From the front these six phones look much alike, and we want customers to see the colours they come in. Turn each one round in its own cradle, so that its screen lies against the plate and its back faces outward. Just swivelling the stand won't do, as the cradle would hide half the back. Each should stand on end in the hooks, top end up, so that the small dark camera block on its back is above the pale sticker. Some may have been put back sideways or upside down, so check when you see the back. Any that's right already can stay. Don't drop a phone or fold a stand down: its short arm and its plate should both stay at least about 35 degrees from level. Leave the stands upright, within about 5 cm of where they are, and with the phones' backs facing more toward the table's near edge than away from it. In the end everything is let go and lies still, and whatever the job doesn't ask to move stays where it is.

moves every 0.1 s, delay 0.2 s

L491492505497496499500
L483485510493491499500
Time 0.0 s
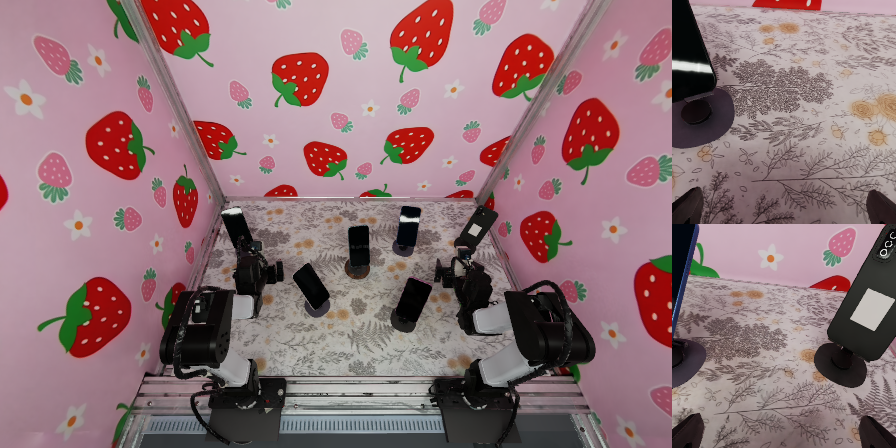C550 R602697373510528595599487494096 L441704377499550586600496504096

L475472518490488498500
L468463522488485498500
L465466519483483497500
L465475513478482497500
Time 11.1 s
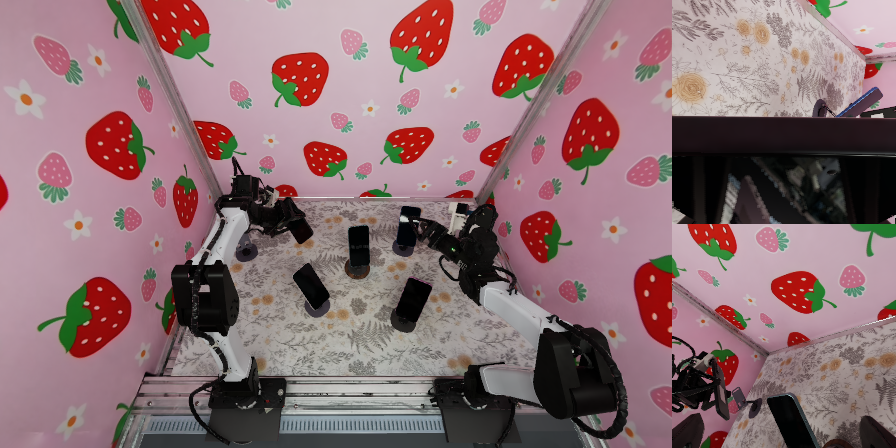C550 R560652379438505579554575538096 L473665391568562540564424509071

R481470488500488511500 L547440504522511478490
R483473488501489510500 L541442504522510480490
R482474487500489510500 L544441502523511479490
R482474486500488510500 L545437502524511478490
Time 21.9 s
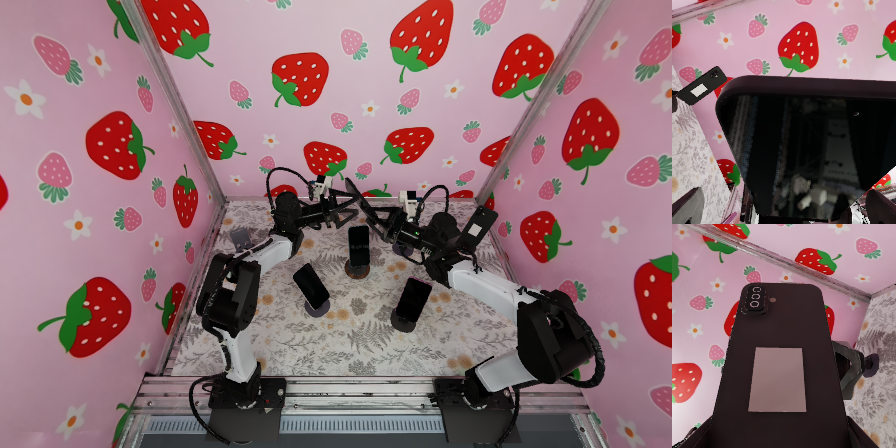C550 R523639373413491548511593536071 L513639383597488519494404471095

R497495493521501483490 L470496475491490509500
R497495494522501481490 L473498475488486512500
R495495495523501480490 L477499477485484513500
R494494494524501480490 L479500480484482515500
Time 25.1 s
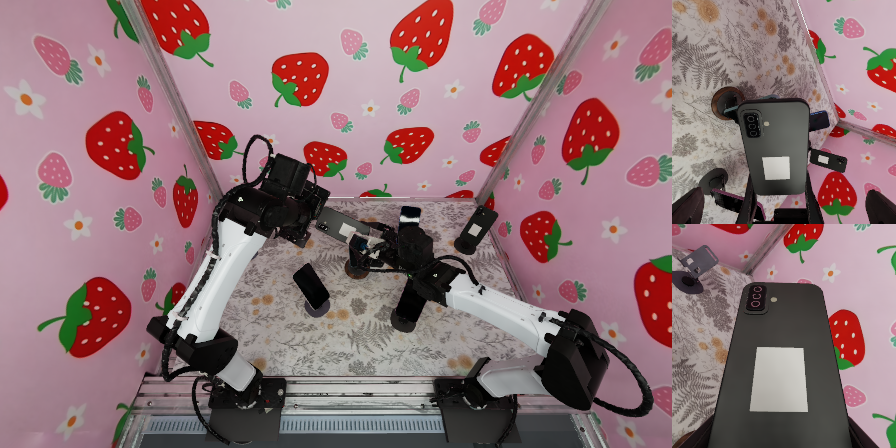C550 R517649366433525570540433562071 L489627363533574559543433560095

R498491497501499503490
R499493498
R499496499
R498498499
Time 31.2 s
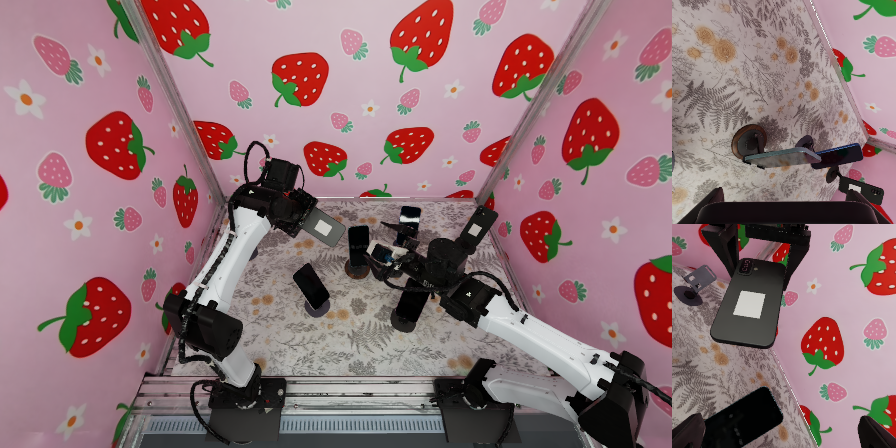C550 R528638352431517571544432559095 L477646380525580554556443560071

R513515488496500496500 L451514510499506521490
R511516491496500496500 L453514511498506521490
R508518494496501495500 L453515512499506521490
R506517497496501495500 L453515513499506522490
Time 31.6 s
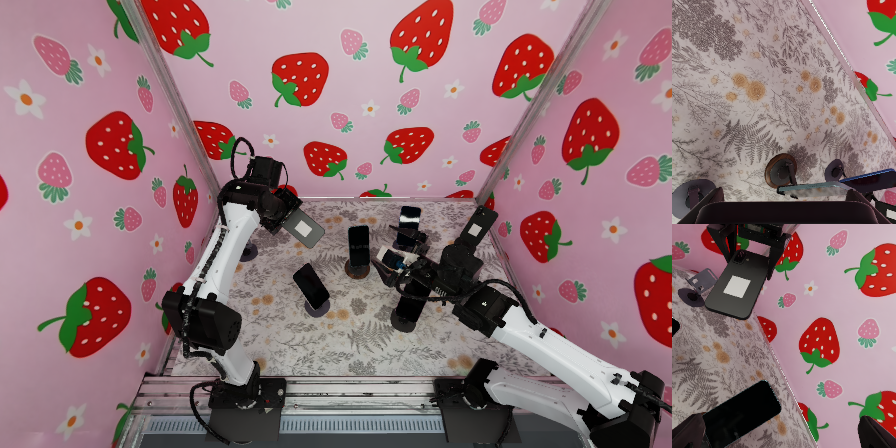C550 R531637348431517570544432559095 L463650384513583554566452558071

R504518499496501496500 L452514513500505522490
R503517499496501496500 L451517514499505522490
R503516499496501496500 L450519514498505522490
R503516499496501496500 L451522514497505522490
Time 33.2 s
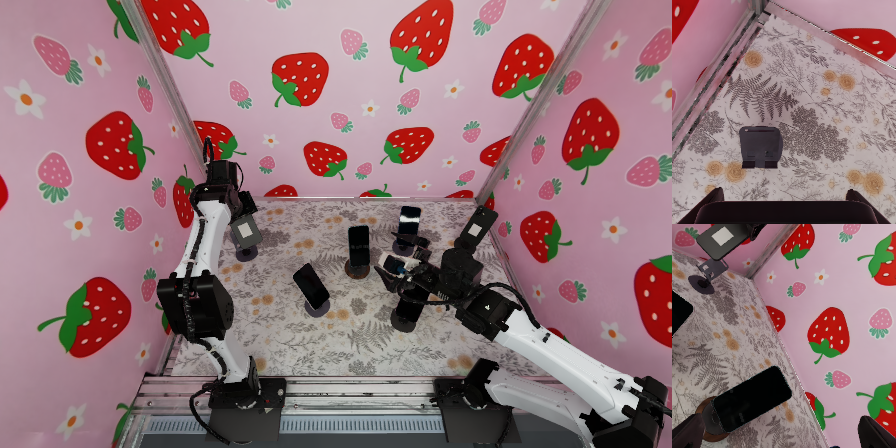C550 R533642347432522570541433562095 L423659395478580556588492546071

L481511503497500508490
L483511503497500508490
L486509502498499507490
L489509502498499506490
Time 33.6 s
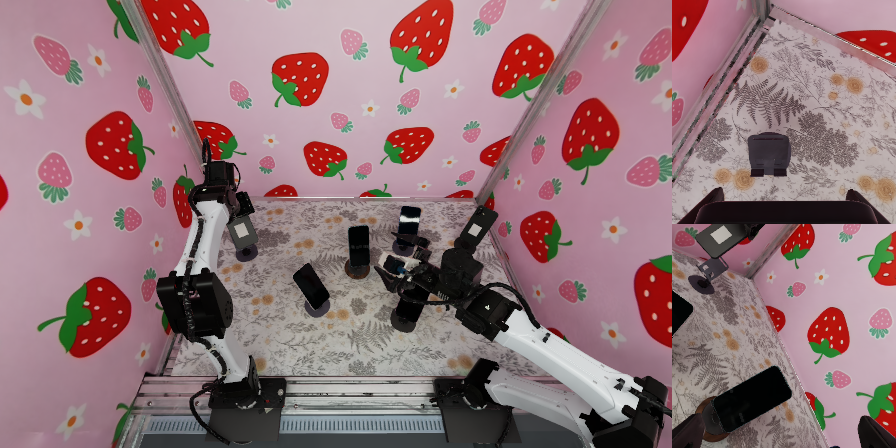C550 R533642347432522570541433562095 L420659396476580556589495545071

L490509501498498505490
L491508501498498505490
L491508500498498504490
L491508500497498504490
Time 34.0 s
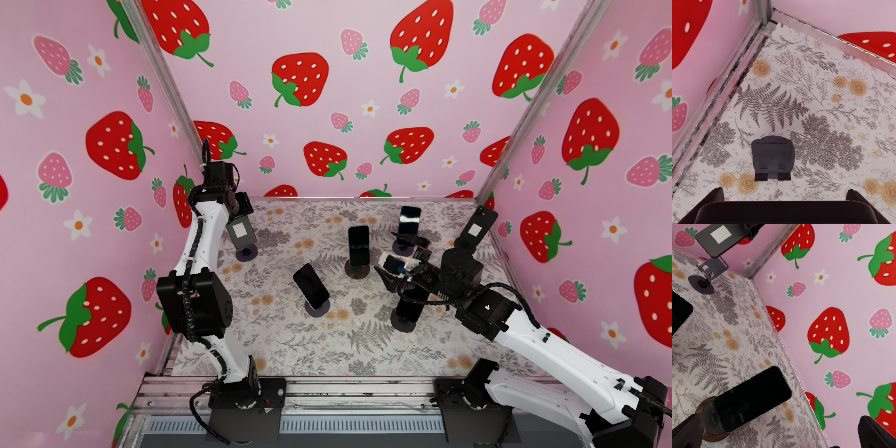C550 R533642347432522570541433562095 L420660396475579556590496544071

L492507500498498503490
L494505500498499503490
L496501500
hold
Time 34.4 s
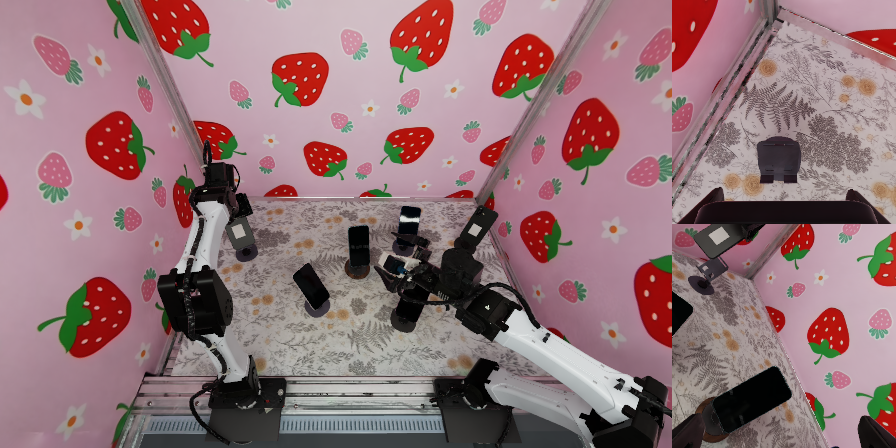C550 R533641347432522570541433561095 L418662396472579554589500546071

hold
hold
hold
L498500508502500499490
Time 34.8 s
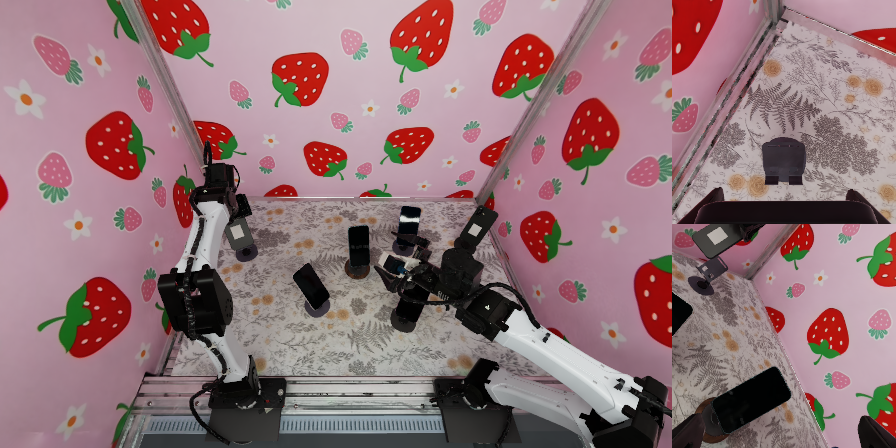C550 R533641347432522570541433561095 L417662396471579554589501546071

L494502516503500499490
L490507526504501499490
L488508533505501499490
L488511536506502499490
L489513537506503498490
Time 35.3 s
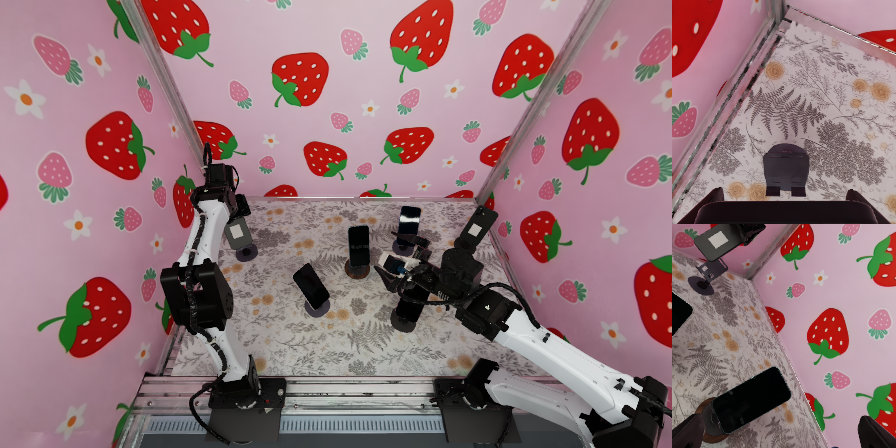C550 R533641347432522570541433561095 L414667401470580553588502547071

L490515534506503498490
L491514532505503498490
L496514523504503499490
L500512516503503499490
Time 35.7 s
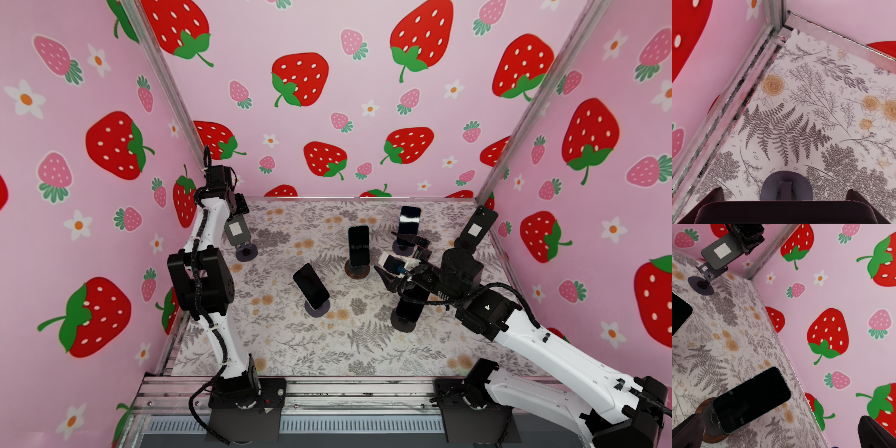C550 R533641347432522570541433561095 L409676410471580553588501547071

L502510509503502498490
L503509505502502498490
L505513501501502498490
L506513499501502498490
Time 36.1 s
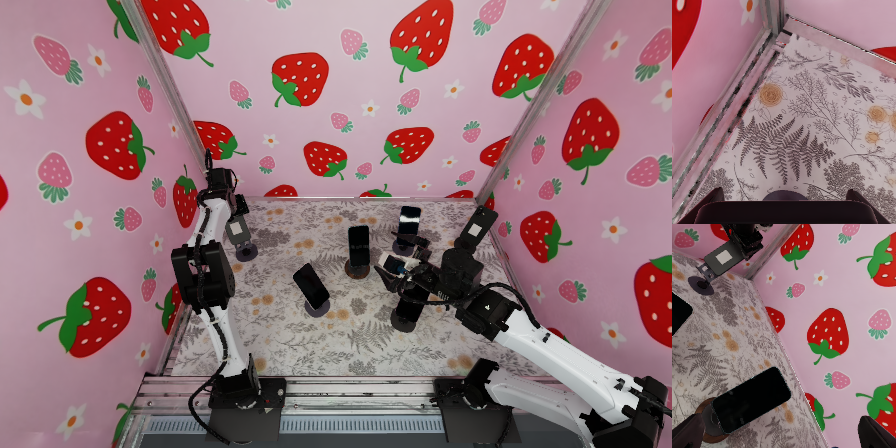C550 R533641347432522570541433561095 L407680413470578555589501546071

L507510498502502498490
L508504497503502498490
L506498499503501499490
L504493500503501500490
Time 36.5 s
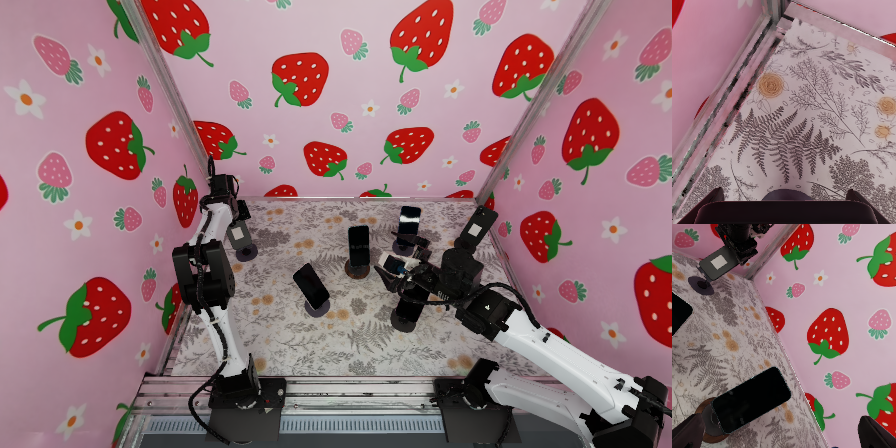C550 R533641347432522570541433561095 L408687411471580552589502546071

L503496498502500500490
L502497498
L502497498
L502497498
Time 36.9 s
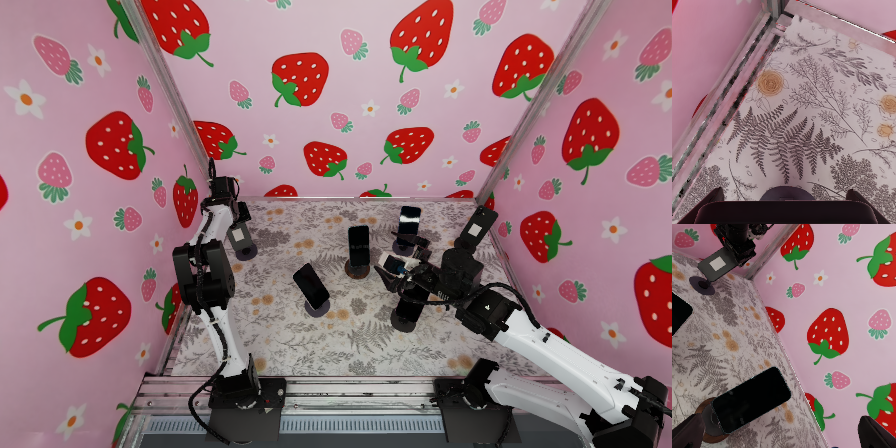C550 R533641347432522570541433561095 L408687412471579553589502546071

L503497498
L503497498
L503497498
L502497498
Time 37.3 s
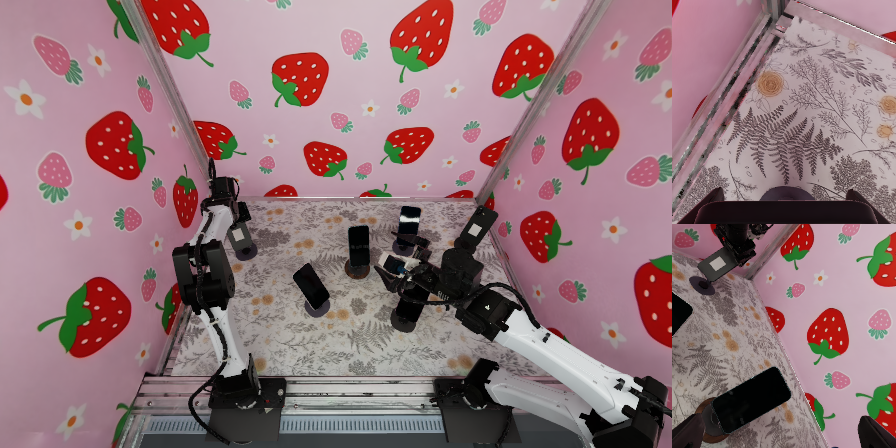C550 R533641347432522570541433561095 L408687412470579554589502546071

L502498498
L502498498
L502498498
L501499498
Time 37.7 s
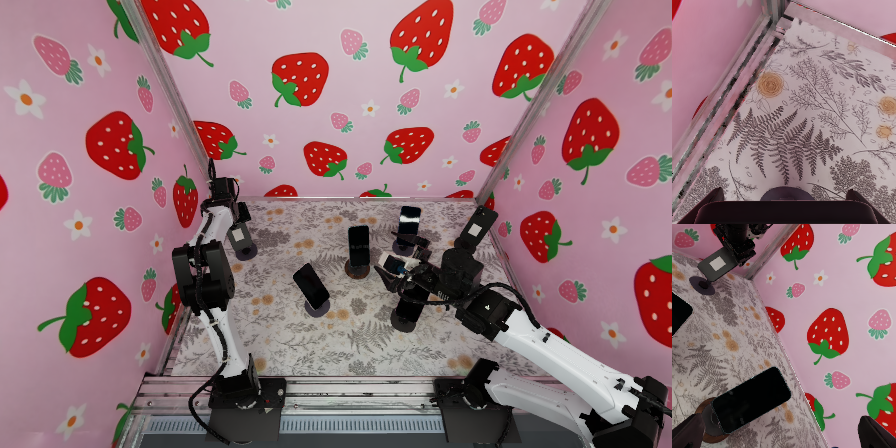C550 R533641347432522570541433561095 L408686411470578554589501546071

L500498498
L500499498
L501499498
L501499499
L501499499
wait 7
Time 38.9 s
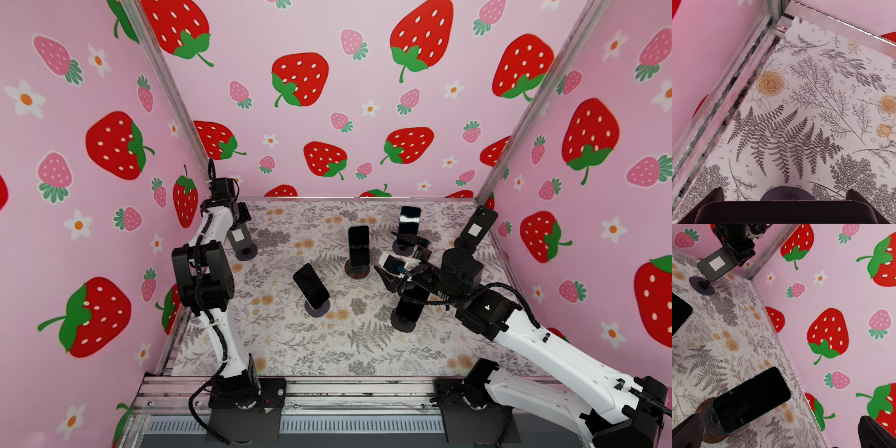C550 R533641347432522570541433561095 L408686411470579554588501547071

hold
L500498501
hold
L500498501500500500525
L500498501500500500525
L500498501500500500517
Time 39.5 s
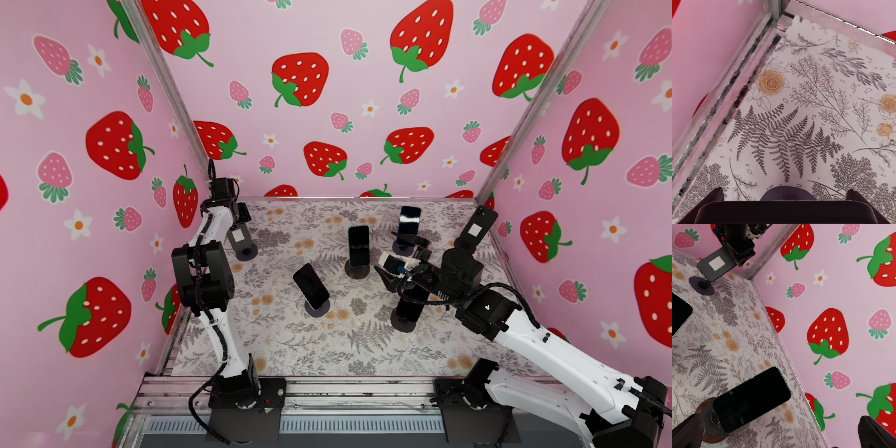C550 R533641347432522570541433561095 L408687411470579554588501547077

L499498502
L499498502
hold
R505505508496506501500 L502499497
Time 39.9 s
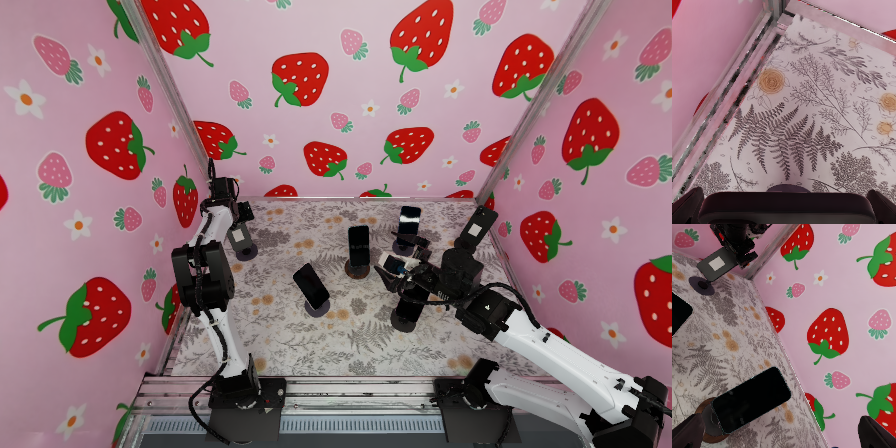C550 R533641347432522570541433561095 L408686411471579553588501547094

R509510516492511503500 L504498492498500500500
R513512524489516505500 L506492487
R517509528487519507500 L508488483
R519507529487521508500 L511481478
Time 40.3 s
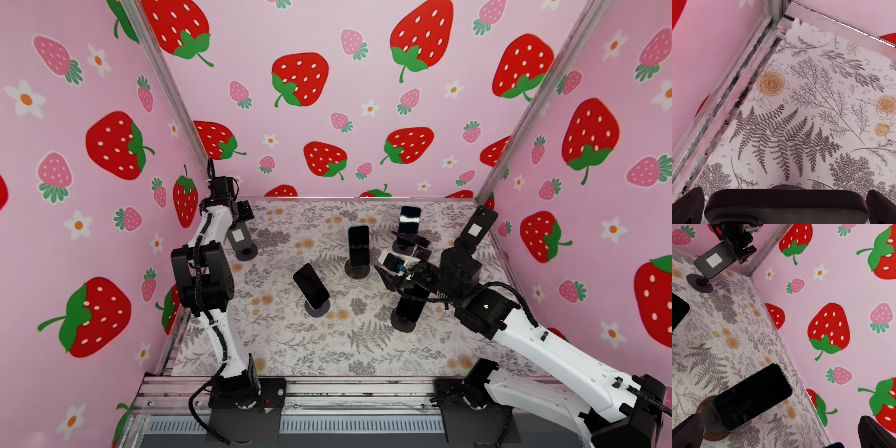C550 R534644350436525572545436562095 L408684410470579554588501547094

R520504530487522509500 L514478473497499501500
R519505527487521509500 L516476470496499500500
R518508524487520508500 L516477469496499500500
R517509521488518507500 L515480470496499500500
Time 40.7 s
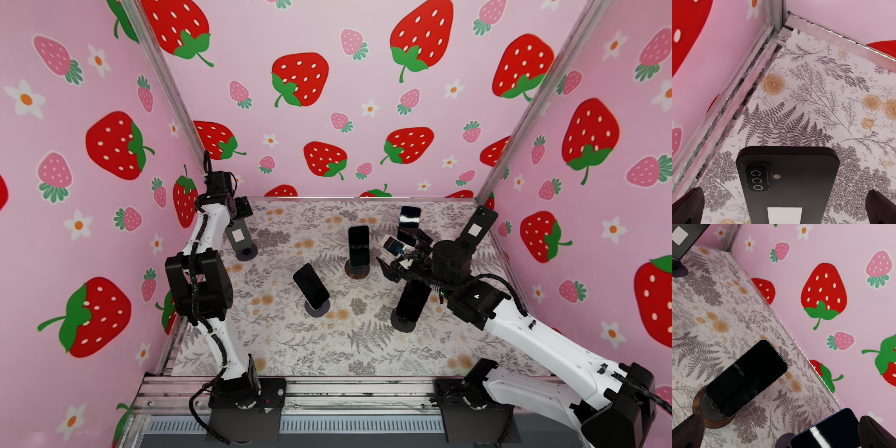C550 R539648359448531580561448560095 L411672404470577556588501547094

R517510522488518506500 L514480471495499500500
R518512524487520506500 L515479471495499500500
R516509519489517505500 L511486477496499500500
R517511520488518506500 L509489483497499500500
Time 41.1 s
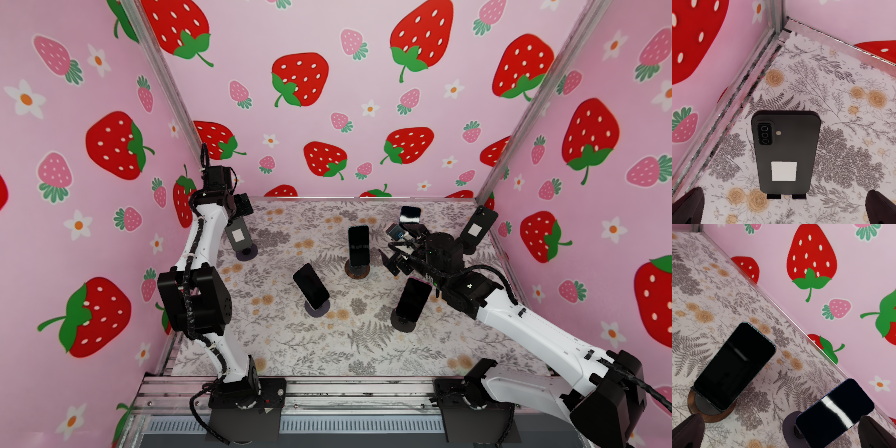C550 R543652365460538583573458554095 L416662396470577556588501547094

R519513521487519506500 L507493487
R521515526485521507500 L505499492497500500500
R522518526484522507500 L503502495
R522519525483523507500 L501504497
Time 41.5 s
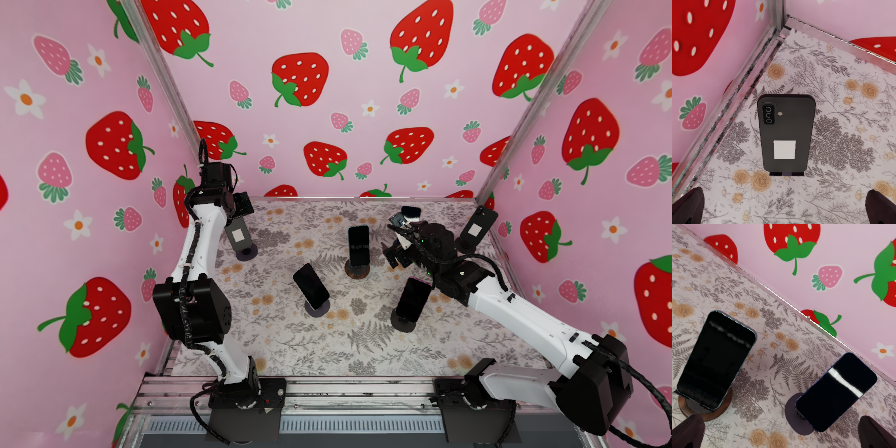C550 R547657372471546584583469546095 L418656392470578556588501547094

R522520524483523506500 L501505499
R522521523483523506500 L501505500
R523523521483523505500 L501505500
R523524520482523505500 L501505500
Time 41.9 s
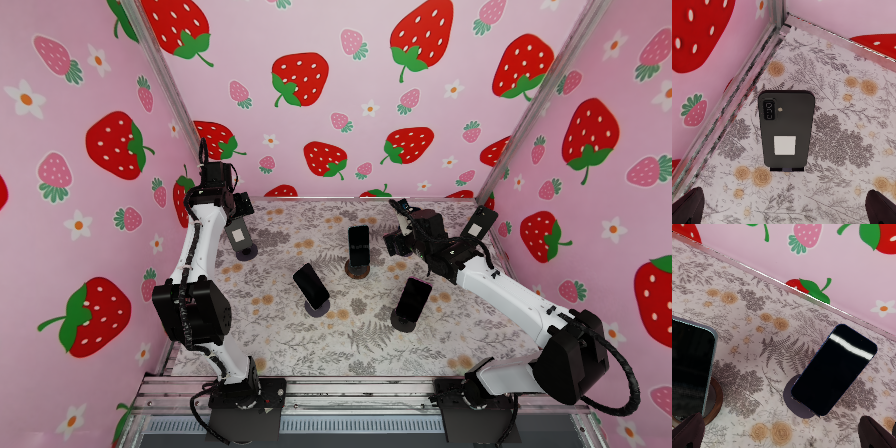C550 R552663381485558580593482531095 L418656391470578555588501547094

R522524519482522505500 L501505500
R522525518481522505500 L500505500
R522526516481522505500 L500505500
R520525513481521505500 L500504500
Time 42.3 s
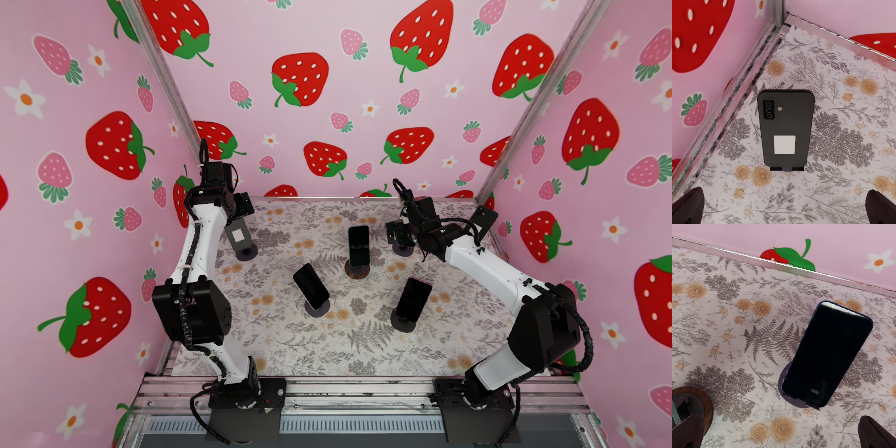C550 R558669390496569572599492513095 L418656391470578555589501546094

R518523509482518504500 L500505500
R515520505484515503500 L500505500
R510515498487510502500 L500504500
R508514496489508501500 L500504500
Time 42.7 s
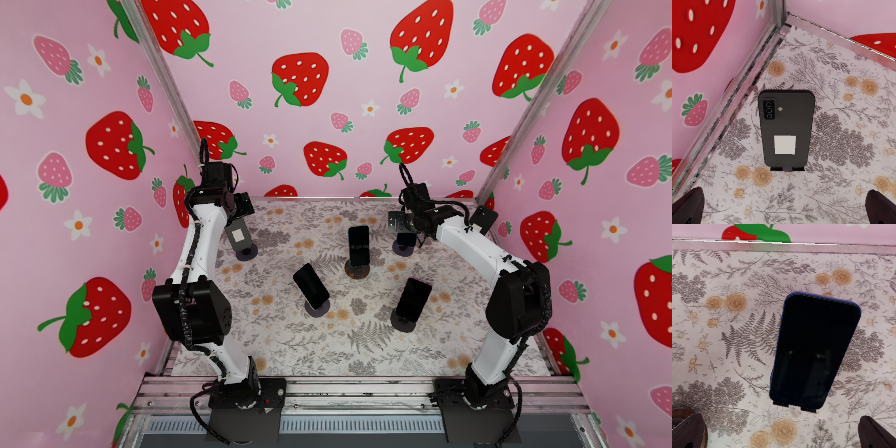C550 R563675397504578562600498495095 L418656391470578555588501547094

R507512496489507501500 L500504500
R507511498490507501500 L500504500
R508512499490506500500 L500504500
R507512497491506500500 L500502501
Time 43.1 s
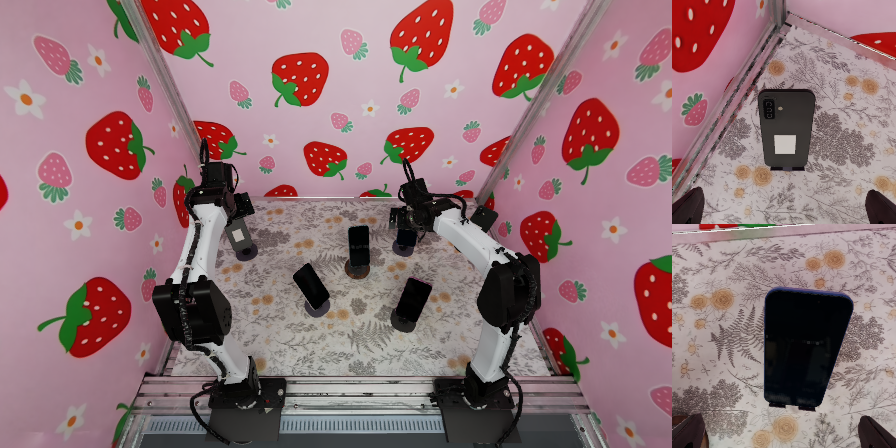C550 R564677399506582557599501488095 L418657391470578555588501547094

R506511497491505500500 L500502501
R506511498492505500500
R506509497492504500500
R505508495493503499500
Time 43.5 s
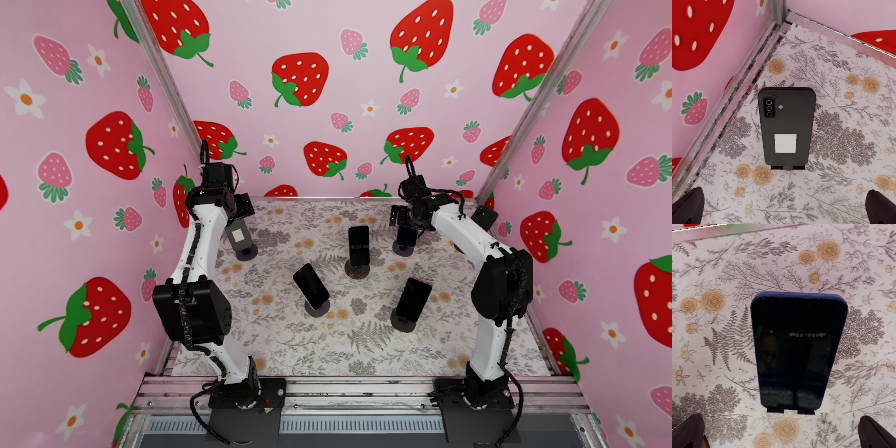C550 R565678401508585553598502483095 L418657391470578554588502547094

R503507493494502499500
R502506492495501498500
R502505493495501498500
R502505493495500498500
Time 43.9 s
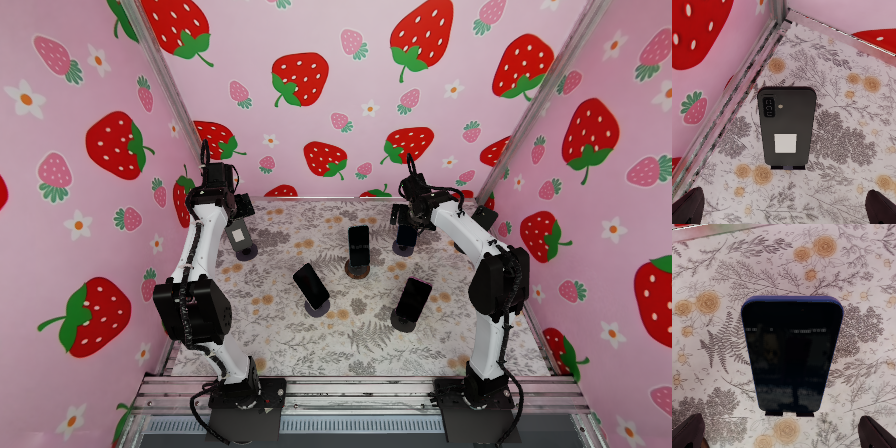C550 R566679401509585551598502480095 L418657391470579554588502547094

R501505494496500498500
R501504495497500499500
R501502497
hold
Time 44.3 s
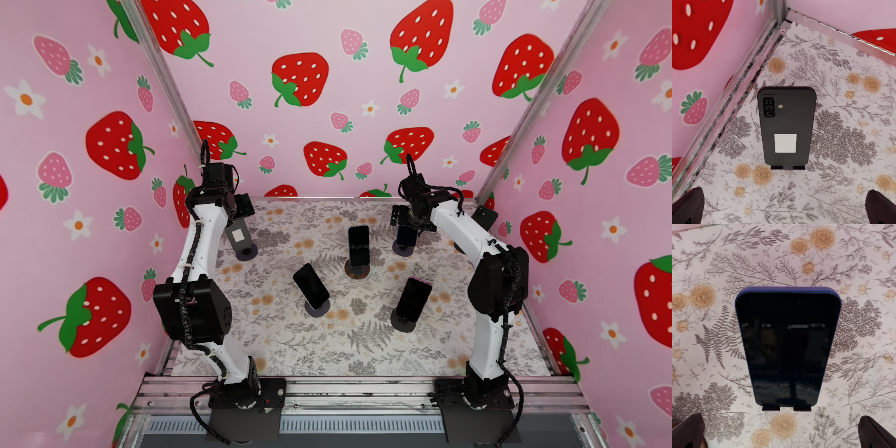C550 R567680400510587548598500480095 L418657391470579554588502547094

hold
hold
hold
hold
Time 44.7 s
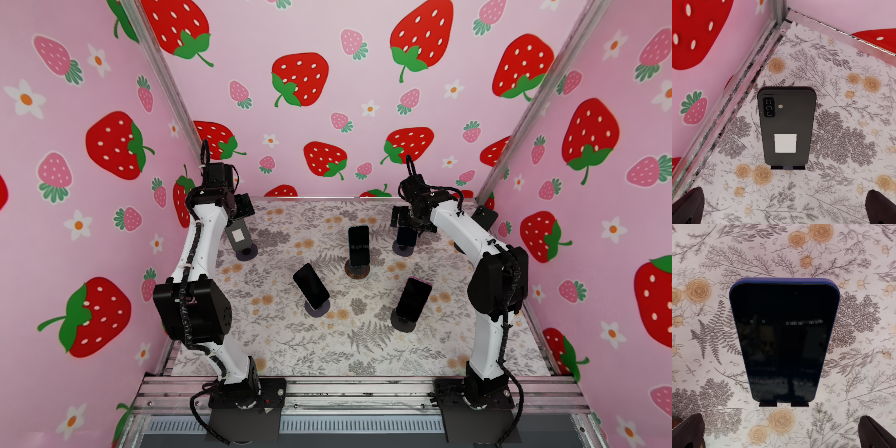C550 R567680399510588547598500480095 L418657391470579554588502547094

hold
R500505508502499500500
R500510515503498501500
R502520519
R504526520501498500500
R504522514
R504523510
R503520508499498500500
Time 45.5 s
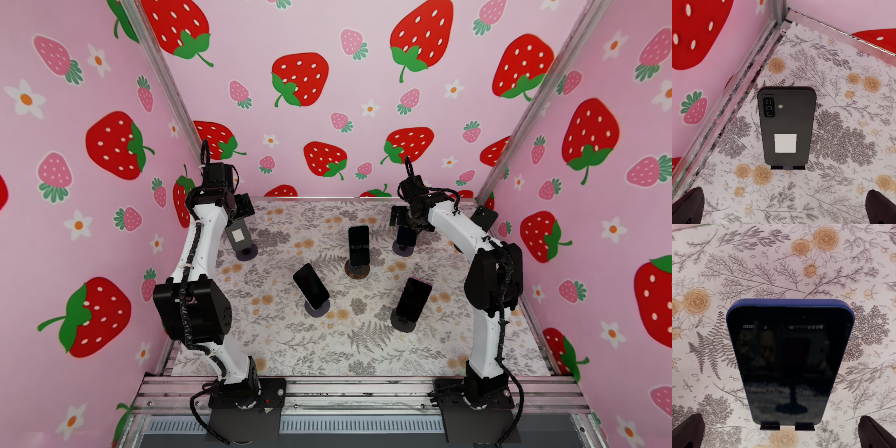C550 R568687405510587548598500480095 L418657391470579554588502547094

R503520507
R504521505
R503519504
R503516503
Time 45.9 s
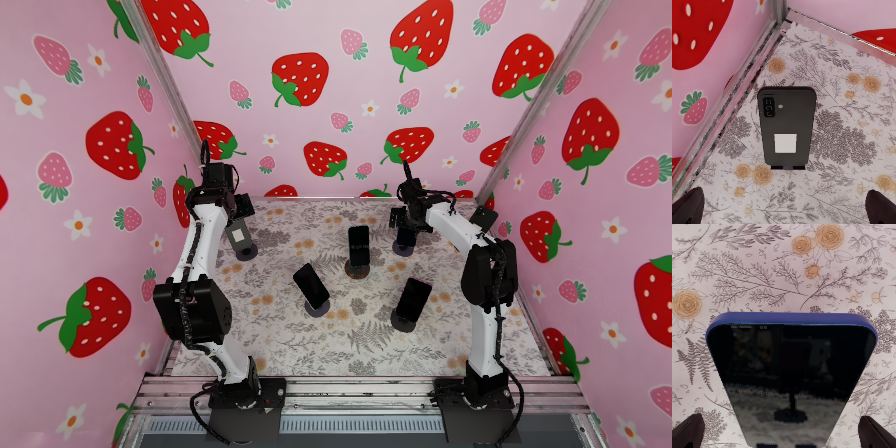C550 R568691407510587548598500480095 L418657391470579554588502547094

R503516502
R503517502
R503517501498499500500
R503513502
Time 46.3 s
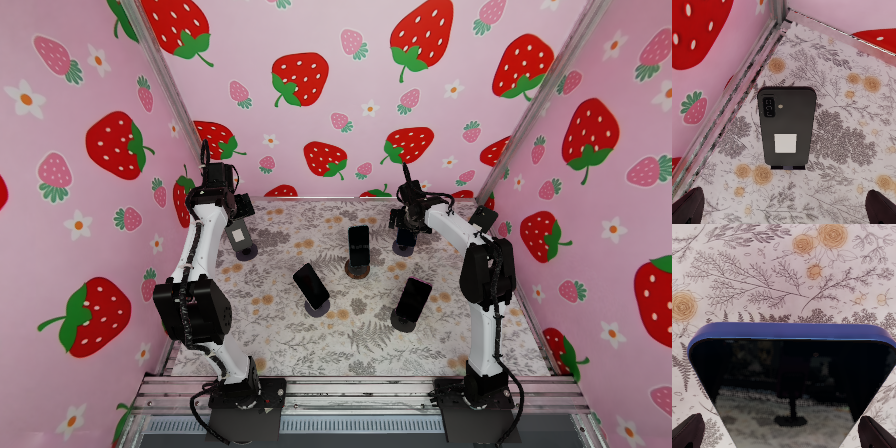C550 R568694408509587548598500481095 L418657391470579554588502547094

R503509502498501501500
R503505502
R502502502
R502500501
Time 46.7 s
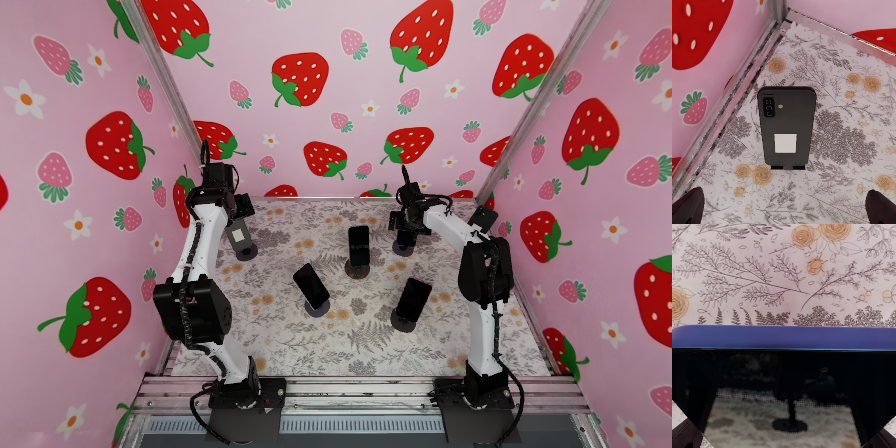C550 R569697408510588546598499480095 L418657391470579554588502547094

R502500501
R502500501
hold
hold
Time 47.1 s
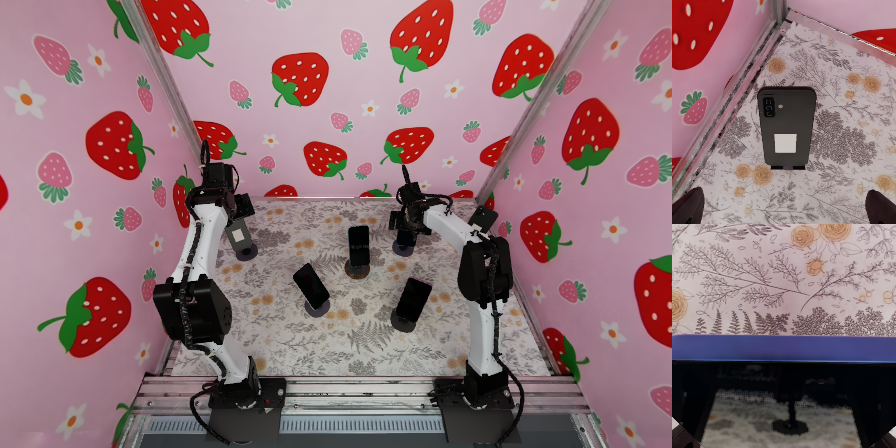C550 R569696409509588547598500480095 L418657391470579554588502547094

hold
hold
hold
hold
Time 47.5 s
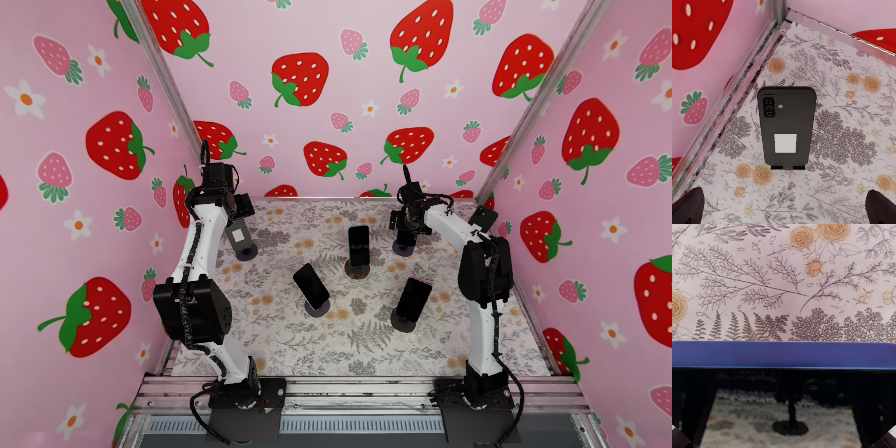C550 R569697409509588546598500480095 L418657391470579554588502547094

hold
R500500500500500500465
R500500500500500500465
R500500500500500500481
R500500500500500500490
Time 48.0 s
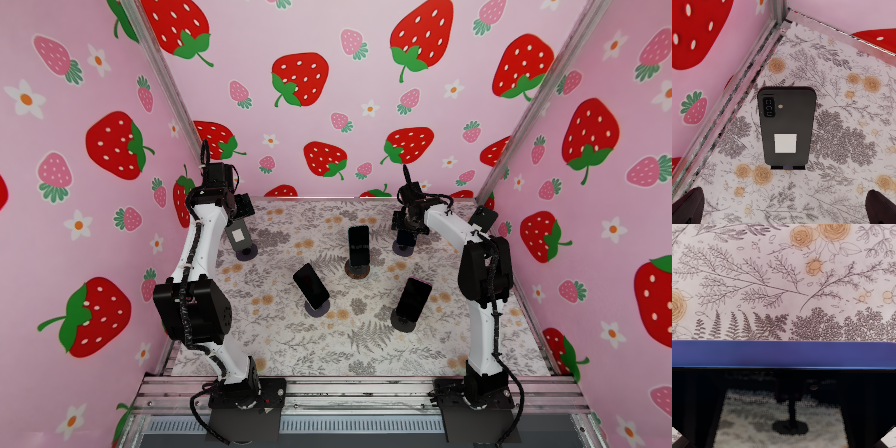C550 R569697409509588546598501480071 L418657391470579554588502547094

R500500500500500500490
R500500500500500500490
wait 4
R500494502 L509504498500503495500
R501489503 L518508495500505490500
R502484506 L527505493502508486500
R503481508 L533501491504510483500
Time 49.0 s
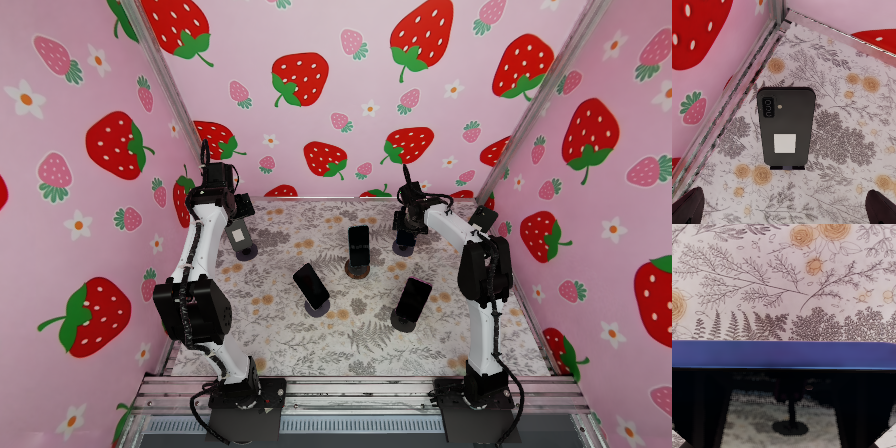C550 R569696409509589545598500480071 L419658391472579555589500546094

R503476509 L537492489507511482500
R503473508 L538485488510511481500
R498468504501498503490 L540485487510512480500
R495463501502497506490 L540488487508512480500
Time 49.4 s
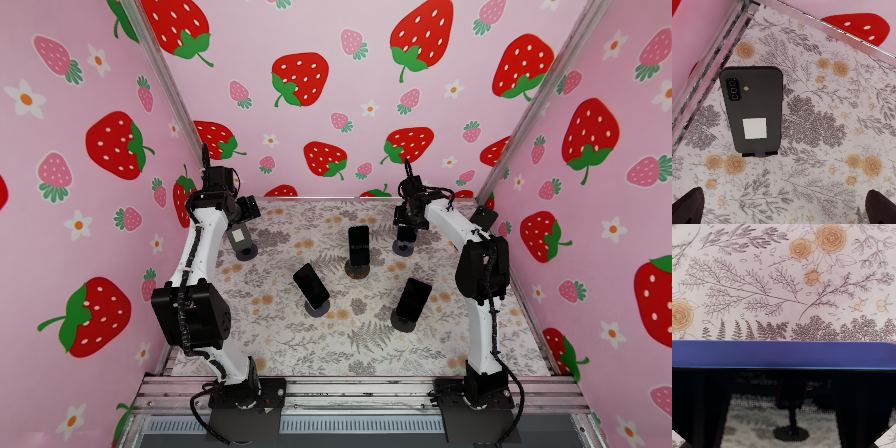C550 R570691412509589546598501479071 L427658389489580559591485538094

R488466495503495511490 L541489487507512479500
R483469492505494515490 L541490487507513479500
R476466487506492521490 L541490485507513479500
R471456485509492525490 L542489485508513479500
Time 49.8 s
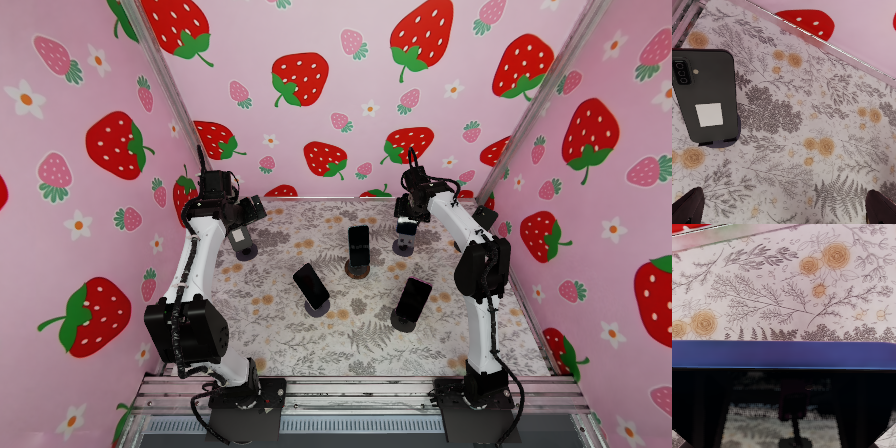C550 R567686412501589545598508482071 L437655386508576565590467528094

R468444488512491528490 L542487485508513479500
R466440490514491530490 L542486486508514479500
R464442490514490530490 L541486486508514479500
R464446488513489530490 L541486485508514479500
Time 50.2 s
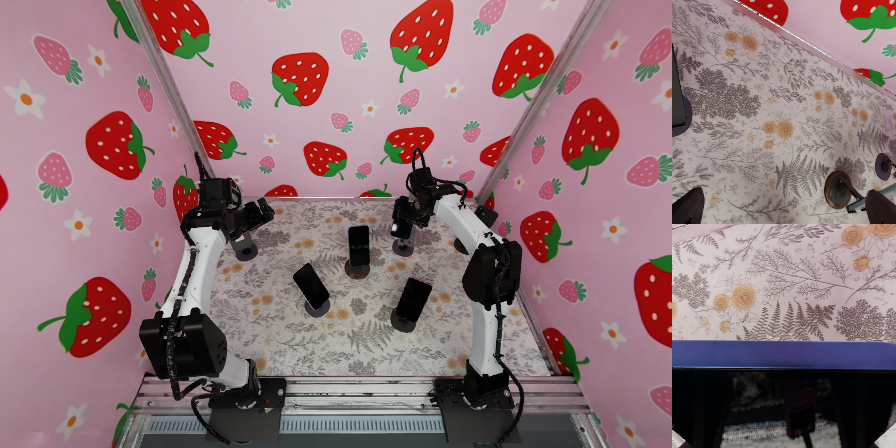C550 R560680406479586546595530488071 L447653383527569567585449517094

R463447487513489530490 L541486484508514479500
R463446487513488531490 L541484484509514479500
R463443486514488531490 L541483484509514479500
R462440486515488532490 L540483483509514479500
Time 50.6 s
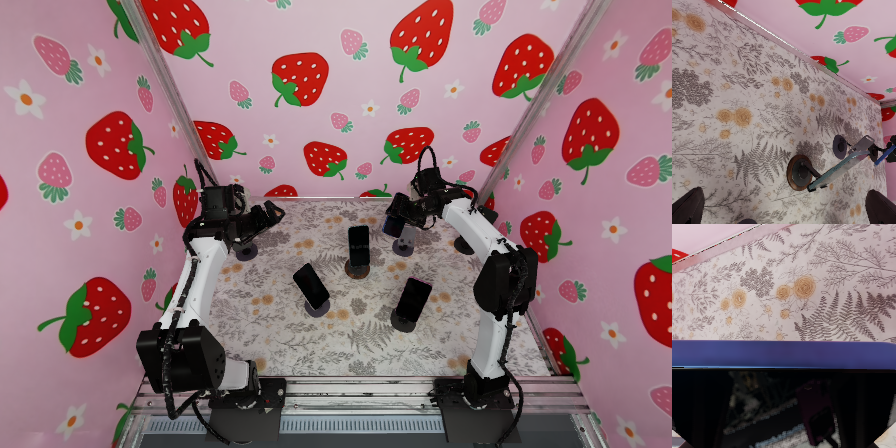C550 R551673402455576546584553495071 L457651379546559567575434506094

R461438484515488532490 L540483483509514479500
R460437482516487532490 L539483482509514479500
R459436481516486532490 L538482483509514479500
R460436480516486532490 L537480483509514479500
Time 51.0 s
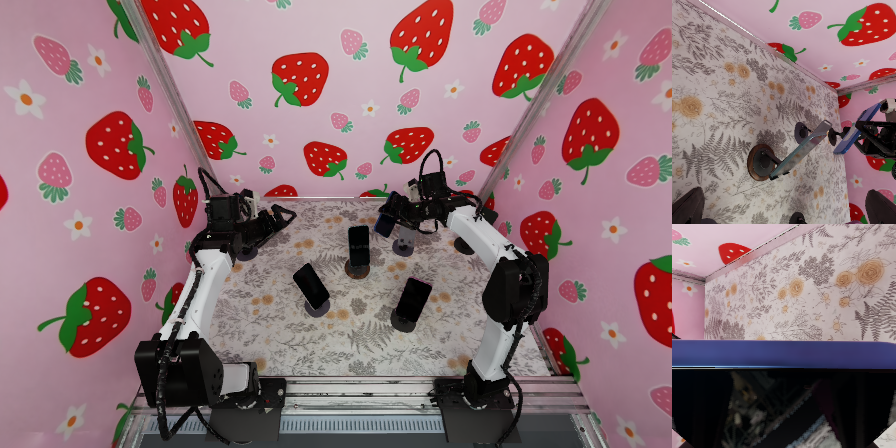C550 R542666398434560545568574502071 L467649375561545565562422495094

R460435479517485532490 L536479483510514480500
R461434477517485532490 L535478482510513480500
R463432476518486532490 L534478482510513480500
R465431475519487531490 L533477482510513480500
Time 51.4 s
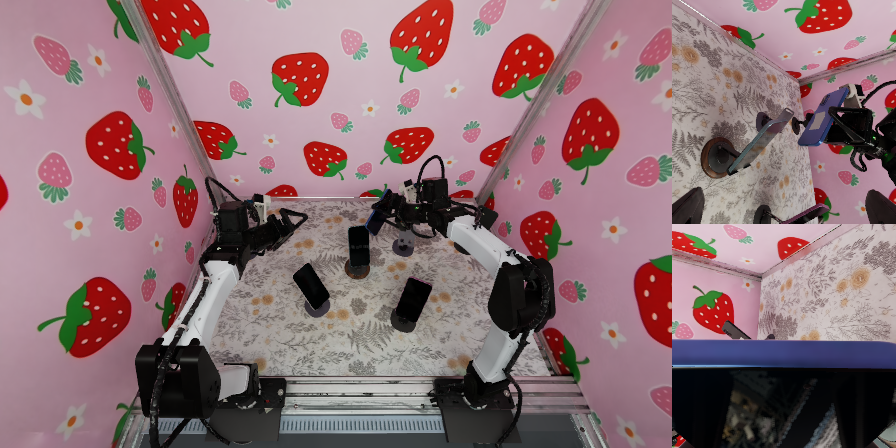C550 R533660394418538542546589508071 L477647372574529560546412486094

R474437479518489524490 L523480486509510485500
R477438479518490523490 L521480486509509487500
R481440480518491522490 L520482487509508488500
R481448478517492521490 L521487486507509488500
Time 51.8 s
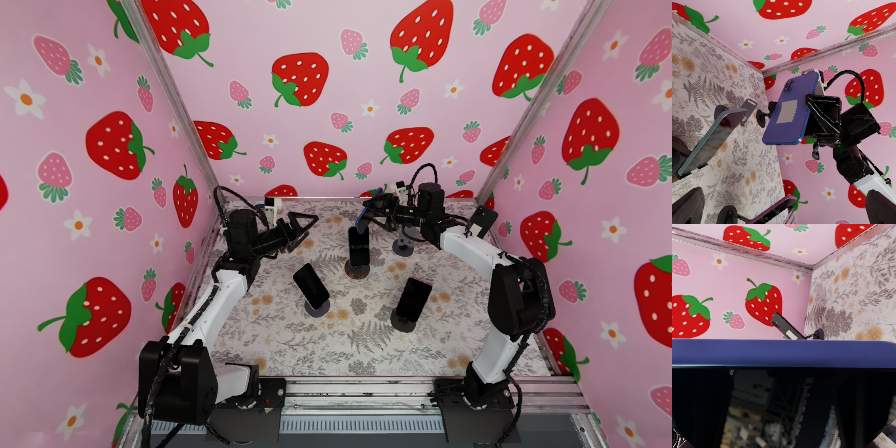C550 R525652392409517538524596515071 L485644370582514556531407478094

R485457480515493516490 L514491488505507491500
R488461482514494514490 L510492490505506492500
R491466485513495512490 L509495491504506494500
R491472486511496511490 L511498491503506494500
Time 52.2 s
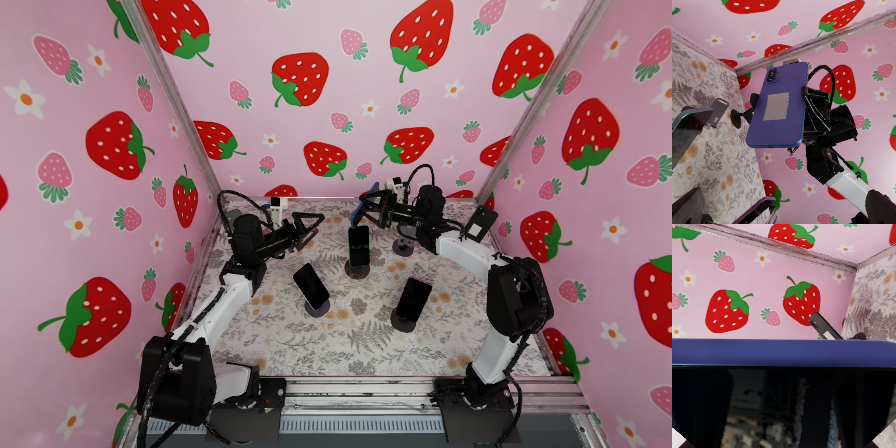C550 R520643389406500534508597522071 L490640368585503552520406472094

R490477486510496510490 L510500491503506495500
R490480486509496510490 L509500491503505495500
R493482487509497508490 L506501492502504497500
R494482487509497508490 L507501492502504497500
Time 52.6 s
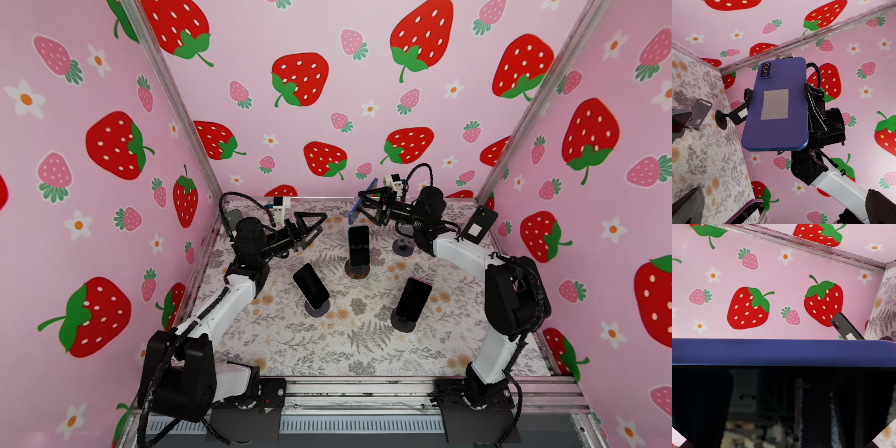C550 R518639388405492531500597524071 L493638367587497549514406469094

R493482487509497508490 L507501492502504497500
R494483488509497507490 L506504493501504497500
R496486489509498505490 L503505494500503498500
R498487489509499504490 L501506495
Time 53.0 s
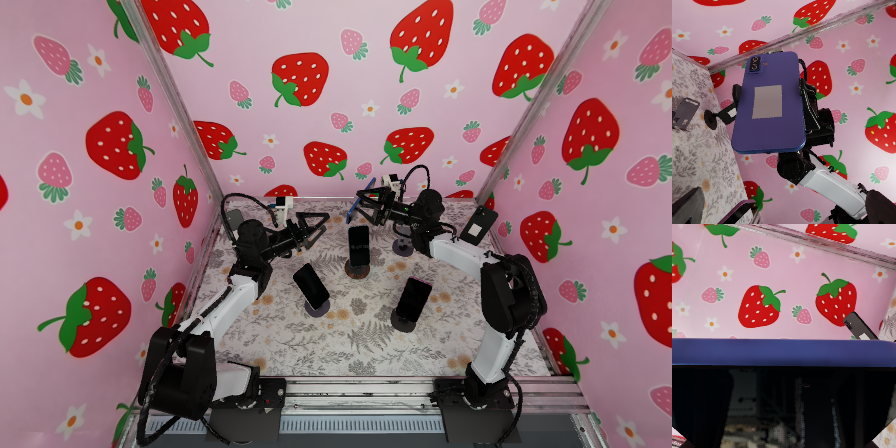C550 R516638387405487529494597525071 L495637366588493547510406468094

R499487490509499503490 L501506494
R498488490508499503490 L501507494
R498489490508499502490 L501508494
R498489491507499502490 L501506495
